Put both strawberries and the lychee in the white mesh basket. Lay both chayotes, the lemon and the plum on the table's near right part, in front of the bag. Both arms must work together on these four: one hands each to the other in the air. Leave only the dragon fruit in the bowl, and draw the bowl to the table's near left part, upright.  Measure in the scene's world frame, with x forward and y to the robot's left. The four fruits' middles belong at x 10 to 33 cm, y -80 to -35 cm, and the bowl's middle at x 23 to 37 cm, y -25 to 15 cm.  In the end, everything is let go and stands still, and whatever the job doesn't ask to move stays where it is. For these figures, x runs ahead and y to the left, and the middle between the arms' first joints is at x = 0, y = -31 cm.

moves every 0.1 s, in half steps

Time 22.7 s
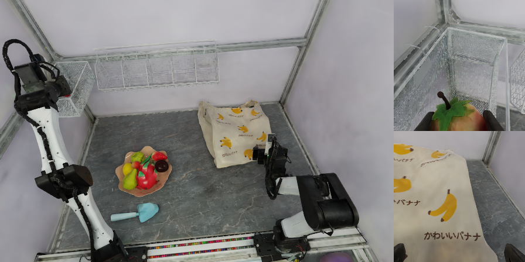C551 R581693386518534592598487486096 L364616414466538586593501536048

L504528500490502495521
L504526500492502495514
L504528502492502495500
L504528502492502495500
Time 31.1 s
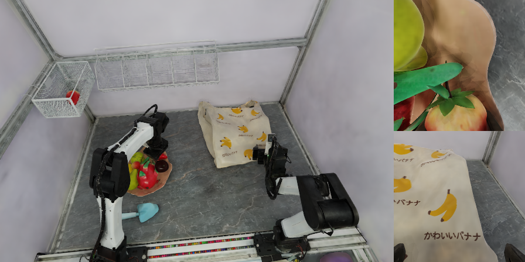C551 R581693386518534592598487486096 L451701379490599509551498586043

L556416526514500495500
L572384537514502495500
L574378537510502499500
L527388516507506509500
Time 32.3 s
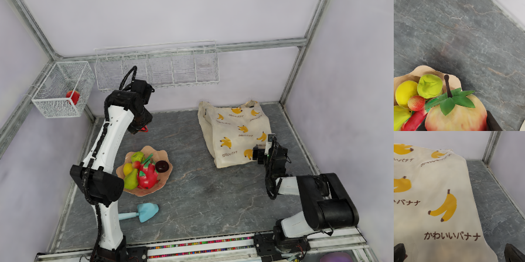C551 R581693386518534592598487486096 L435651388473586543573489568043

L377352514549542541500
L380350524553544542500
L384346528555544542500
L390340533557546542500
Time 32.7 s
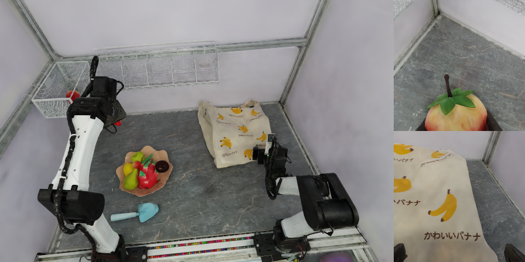C551 R581693386518534592598487486096 L413635387467572561584492554043

L398334531559548540500
L399336537559548540500
L401336541557548540500
L399354563556540538500
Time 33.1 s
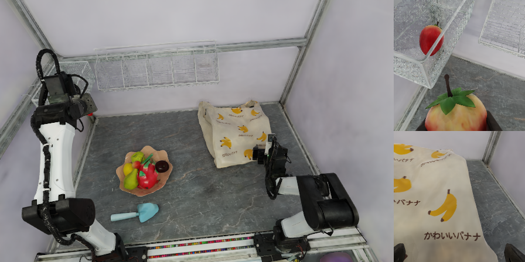C551 R581693386518534592598487486096 L392621390468554577591496541043

L400366581554532536500
L402392608548522531500
L403422622542512527500
L421448605531508520500
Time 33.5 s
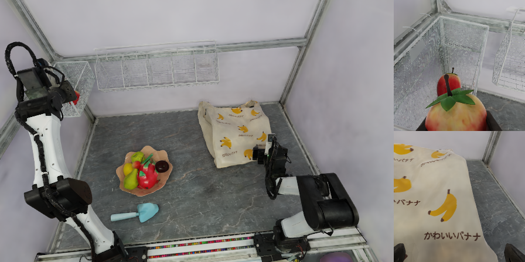C551 R581693386518534592598487486096 L374614405468539586593498536042

L436464584523504516500
L456496551509504511500
L480508529502506506500
L499500510498508504500
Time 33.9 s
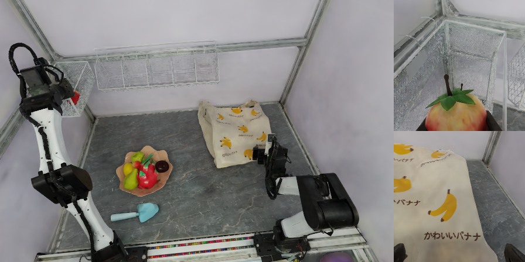C551 R581693386518534592598487486096 L366619413466539585593499537042

L504498504498508504500
L502496504498506504500
L502494504500506504500
L502494504502506502524
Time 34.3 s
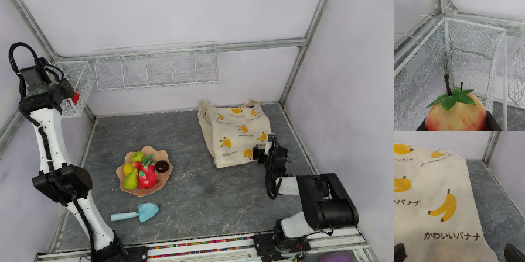C551 R581693386518534592598487486096 L367619413467541585593500537046

L502494504502506502524
L502494504502506502515
L500496504
L500494504
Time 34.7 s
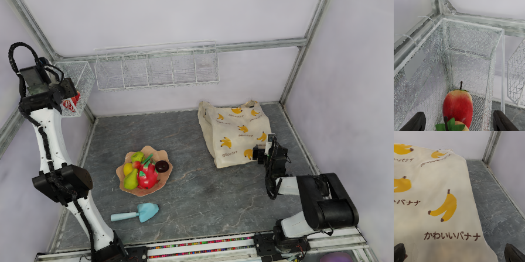C551 R581693386518534592598487486096 L367619413468541585594500535065

L500494504
L500494504
L500494502
L500496502
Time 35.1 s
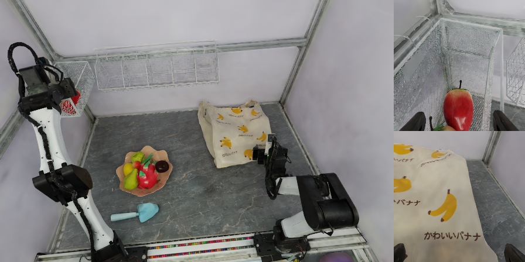C551 R581693386518534592598487486096 L367619414469541586594500534065

L498494502
L498496502
L498496502
L498496502
L498496502
L498496502
L500496502
L500496502
L500496502
L500496500
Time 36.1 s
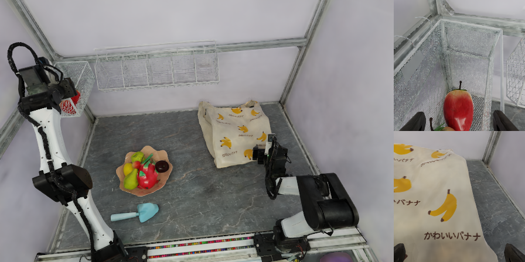C551 R581693386518534592598487486096 L367619414469540586594501534065

L515474493506498502500
L531450484512498505500
L563442462510504505500
L590434438506508502500
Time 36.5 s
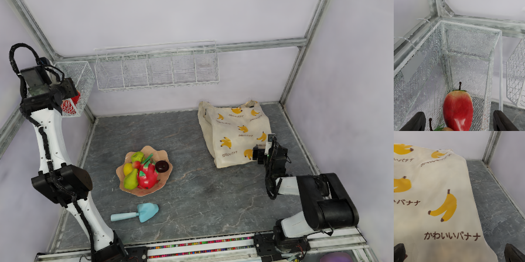C551 R581693386518534592598487486096 L369619413469540586594501534065

L626442412498516500500
L641452395492522499500
L634498387482528497500
L622538388476534496500
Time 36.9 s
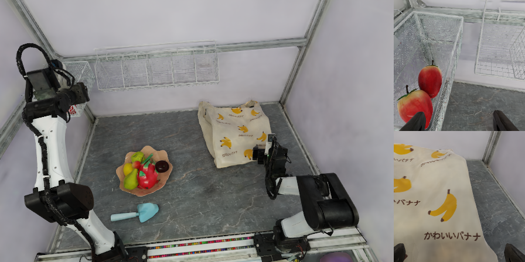C551 R581693386518534592598487486096 L388617400479545587597501523065

L605586399468540494500
L596614410464546494500
L590622418464548494496
L588620418466552494500
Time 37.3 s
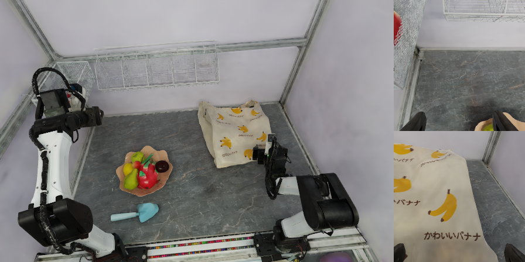C551 R581693386518534592598487486096 L400638387498562578600498504063

L588612416468552494495
L588608414470554494500
L586608412470552494500
L584612412468552492500
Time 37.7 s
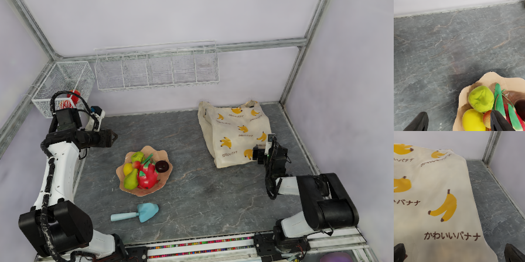C551 R581693386518534592598487486096 L410659376517575563598493483060

L586614412468552492500
L584612412468552492500
L578592421474546492500
L569568435478540493500
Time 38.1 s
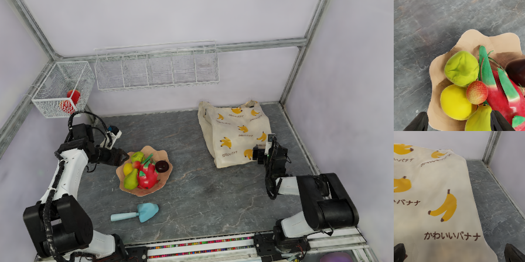C551 R581693386518534592598487486096 L419678366531584545592485465060

L547534455488528493500
L536512468492520493500
L528504474494512494500
L524502476492510493500
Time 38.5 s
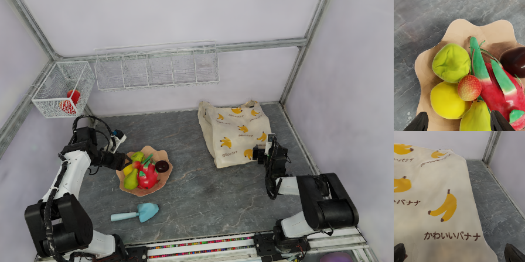C551 R581693386518534592598487486096 L422681364534584542590485459060

L524502476492508493500
L524500478492508493500
L521500479492506495500
L515500483494504496500
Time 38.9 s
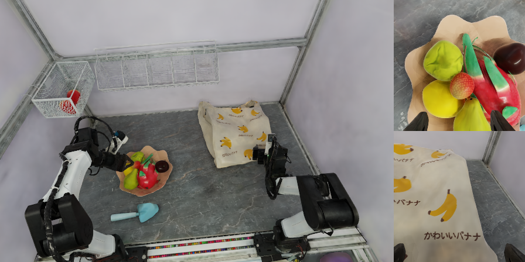C551 R581693386518534592598487486096 L424682362537585539588482457060

L507498488
L502498494
hold
L498496500
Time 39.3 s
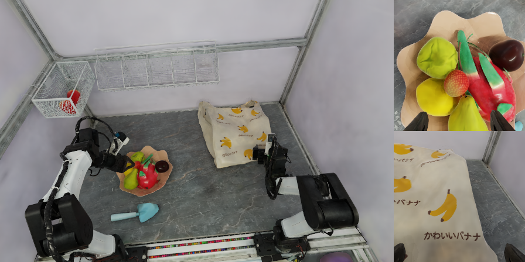C551 R581693386518534592598487486096 L425682361538585537588480456060

L498496502
L498496502
L498496502
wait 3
L505520512
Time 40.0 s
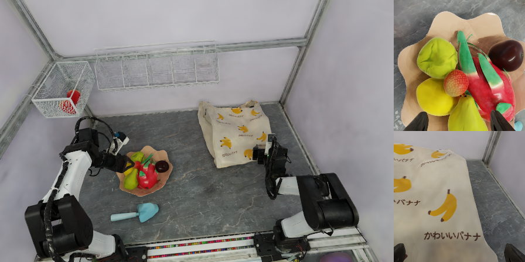C551 R581693386518534592598487486096 L425681361538585538588480456060

L512542523498500502500
L518560531
L521570538
L515572539498496504500
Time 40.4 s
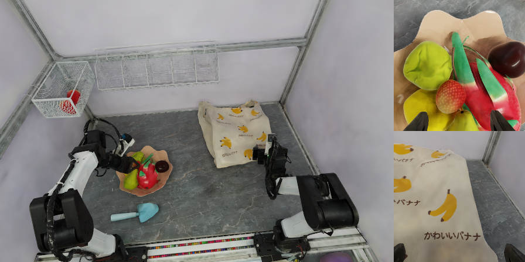C551 R581693386518534592598487486096 L429688363540584536586479454060

L511568541500494504500
L502546534502492504495
L494530526502492504495
L491518519500492506490
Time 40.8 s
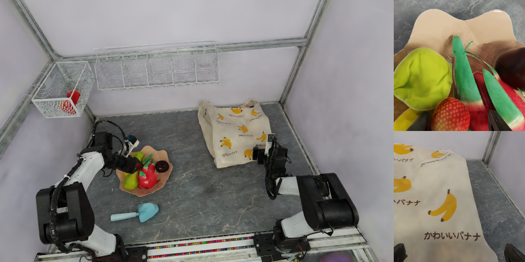C551 R581693386518534592598487486096 L431694366540584537586479454054

L491516513500494506490
L491516509498496504493
L491516507498496504500
L494516506496496504500
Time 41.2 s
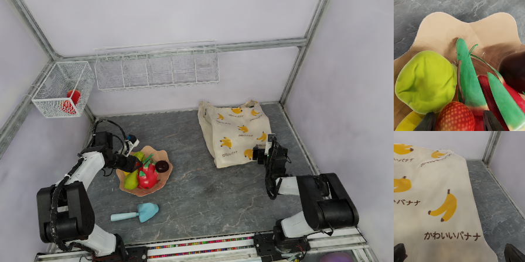C551 R581693386518534592598487486096 L431695367538584538587481455046

L494512504
L498506502
L498502502500500500495
L500500502500500500495
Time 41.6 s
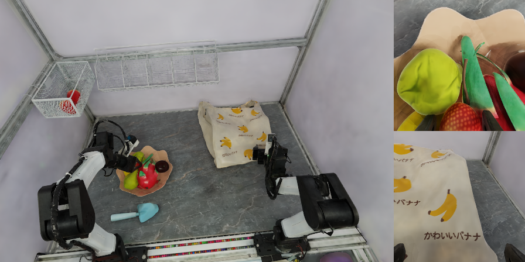C551 R581693386518534592598487486096 L430696367537585537588481456043

L500500500500500500490
L500498500500500500490
L502498500500500500490
L502498500500500500490
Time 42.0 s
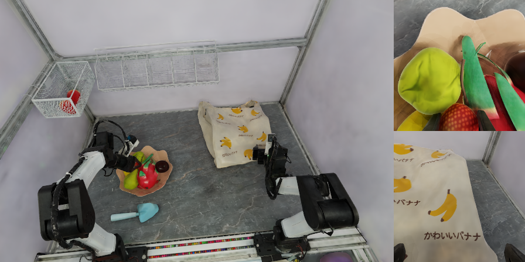C551 R581693386518534592598487486096 L430696367537585537588481457033

L502498500500500500490
L500498500500500500490
L500498500500500500495
L500498500500500500495
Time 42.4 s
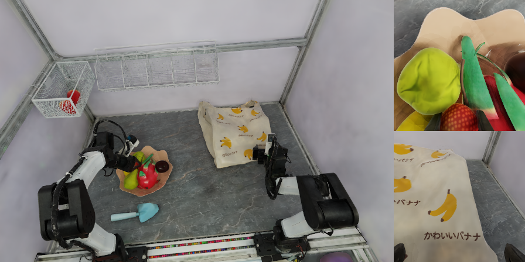C551 R581693386518534592598487486096 L430696367537585537588481456031

L500498500500500500495
L500498500500500500505
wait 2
L498476500
L498454502
L485426509510490501500
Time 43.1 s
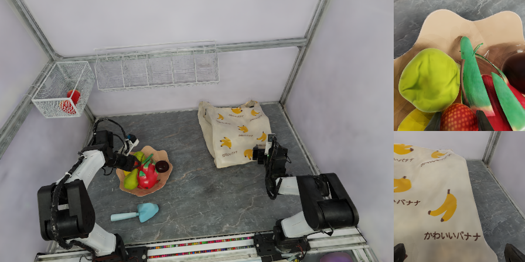C551 R581693386518534592598487486096 L430693368537586537588481457031

L473406516520482503500
L454382523532470504500
L435360536540460507500
L422348553544456507500
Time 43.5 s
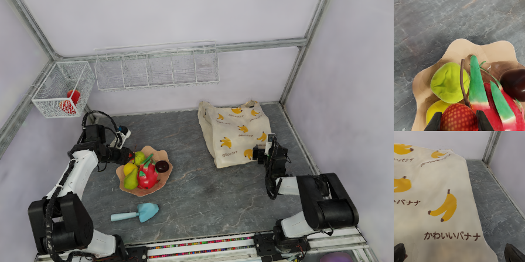C551 R581693386518534592598487486096 L425678371529581551593488466031

L420346563546456507500
L419348571544458507500
L419350575544458507500
L419346577544458507500
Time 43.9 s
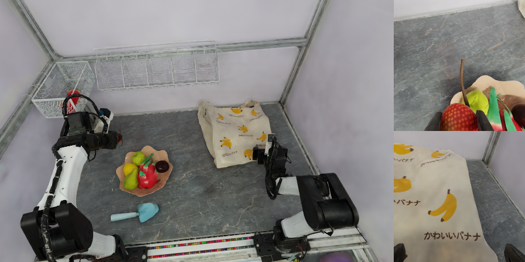C551 R581693386518534592598487486096 L414657381515570570599496484031

L416352580544458507500
L412362580540458507500
L412362578540458507500
L411356576542458507500
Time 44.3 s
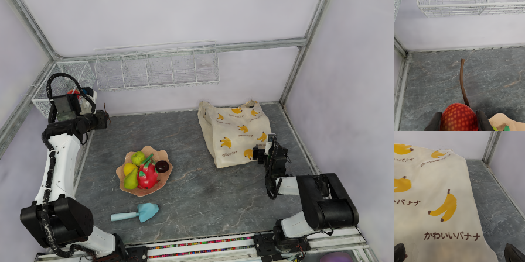C551 R581693386518534592598487486096 L404638393499558582600500502031

L409352574544458507500
L395358571544458507500
L383366568541460509500
L372392557534464508500
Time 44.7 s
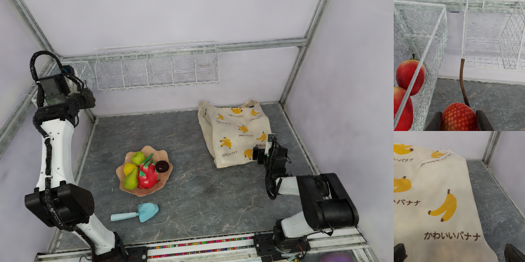C551 R581693386518534592598487486096 L390620405482543589598501520031

L366414547528470508500
L373446535520476505500
L384468528512480503500
L420500521500488500500
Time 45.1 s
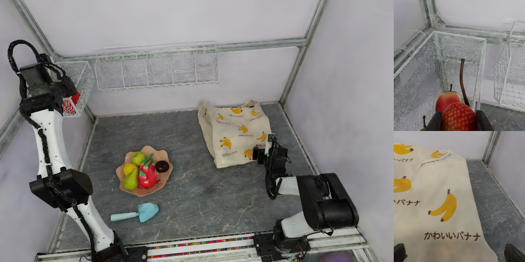C551 R581693386518534592598487486096 L371613412469535589595501532031

L453522517494494498500
L480534505488498495500
L490532499486498495500
L490510497494498500500
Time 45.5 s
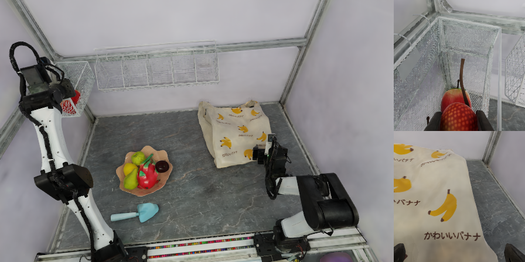C551 R581693386518534592598487486096 L368620414469542585594500534031

L492496497
L492494495500498502520
L492494495500498502520
L492494497500498502513
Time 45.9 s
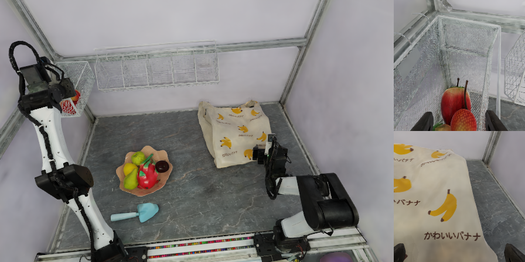C551 R581693386518534592598487486096 L368620414470543585594500534050

L490496501
L490494501
L492494499
L492494499
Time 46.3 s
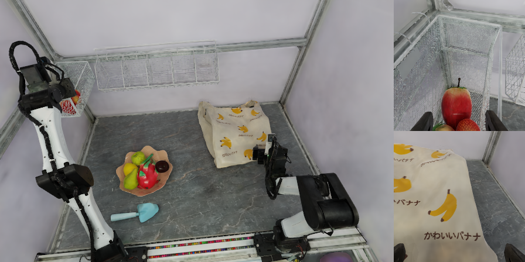C551 R581693386518534592598487486096 L368620414469543585594500534050

L494494500
L494494500
L496494500
L498494500
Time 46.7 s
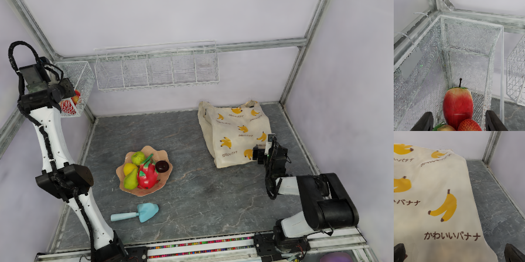C551 R581693386518534592598487486096 L367620414469543585594500534050

L498496500
L500496502
L500496502
L500496502
L500496502
L500496502
L500496502
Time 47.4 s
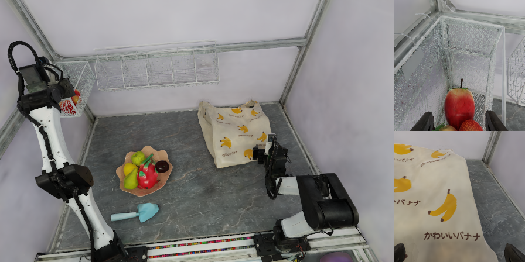C551 R581693386518534592598487486096 L367620414468543585594501535050

hold
hold
hold
hold
L517476491508500503500
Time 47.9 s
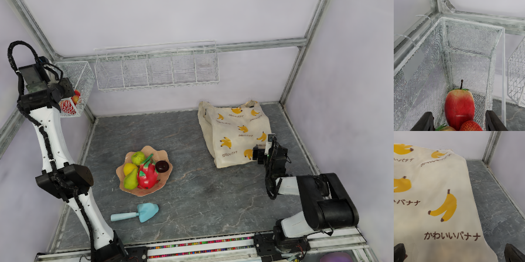C551 R581693386518534592598487486096 L366619414468542585594501535050

L533454484516502505500
L559444456514506507500
L581434429510508507500
L607436401504514506500
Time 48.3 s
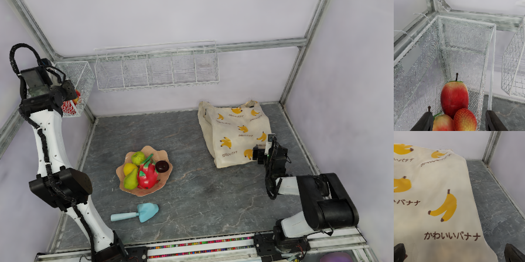C551 R581693386518534592598487486096 L372618409469541586595502533050

L620442384499520508500
L619480372489526509500
L615518372481532511500
L604572381469538510508
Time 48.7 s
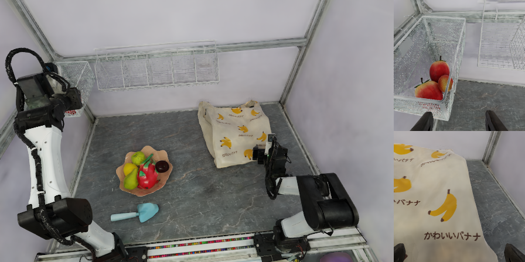C551 R581693386518534592598487486096 L389613390477542588597508522052

L596612390461544509508
L585636402457548509510
L581646403455552509507
L579646403457554509509
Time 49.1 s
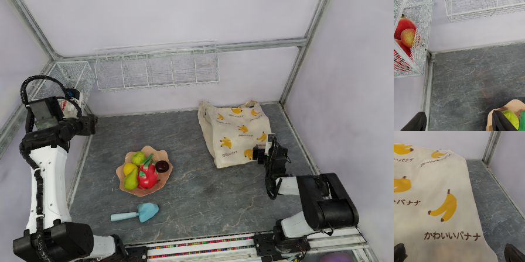C551 R581693386518534592598487486096 L400632376492558581599515499064

L575642399457554509506
L573640397459554509509
L573640395459554509506
L573644393457554509509
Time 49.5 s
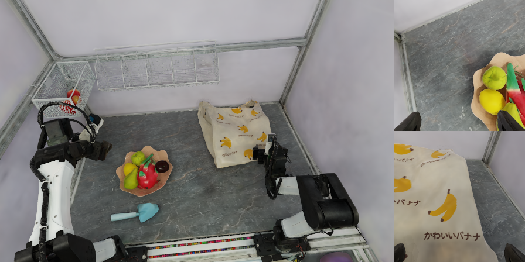C551 R581693386518534592598487486096 L408654363506573568594519472075

L574644391457554509506
L574642391457552507509
L576642389457552507506
L569620402464546504506
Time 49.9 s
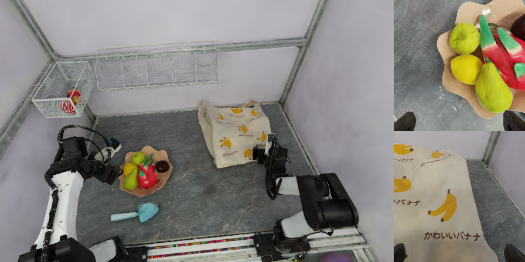C551 R581693386518534592598487486096 L416675350515585550584516448085

L556598414468538504500
L536558438478524500500
L525534454484514499500
L519520461488508499500
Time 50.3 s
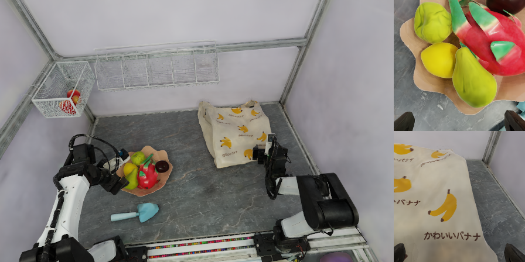C551 R581693386518534592598487486096 L420682345518589543577514437087

L519518463488504497500
L519518463488504497500
L519518463486502497500
L514518467488502497500
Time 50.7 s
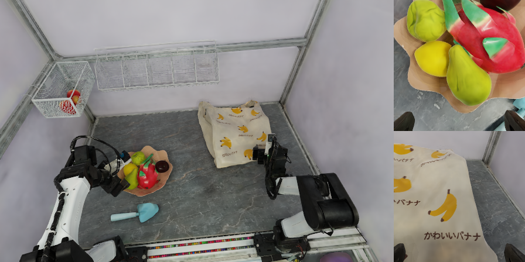C551 R581693386518534592598487486096 L421683343519589541575513436087

L510512477490500497500
L505508486494500498500
L502502494
hold
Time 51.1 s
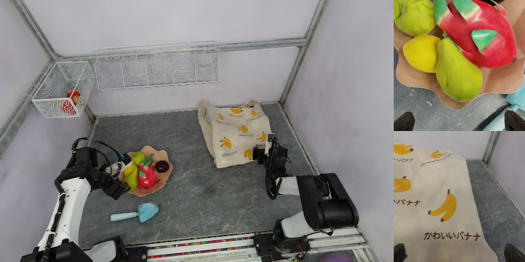C551 R581693386518534592598487486096 L422684340520591537575510435087

hold
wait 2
L507522513496500502500
L514546523492500503500
L516566531492498503500
